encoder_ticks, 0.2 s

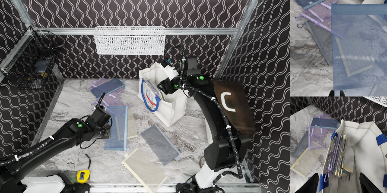R joints 12 96 102 -49 -21 -20, 428 -152 304, 59 50 -64, 66 -75 2, 69. L joints -40 72 54 -45 -12 -35, 252 141 138, 47 -11 -87, -6 -99 9, 10. Camera -129 -55 885, 63 0 -78, 0 -100 0
2186,3135,3204,1489,1807,1817,69,1591,2869,2666,1531,1909,1652,10

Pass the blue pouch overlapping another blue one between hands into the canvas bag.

2173,3080,3221,1371,1694,1831,70,1510,2817,2639,1635,1832,1723,0
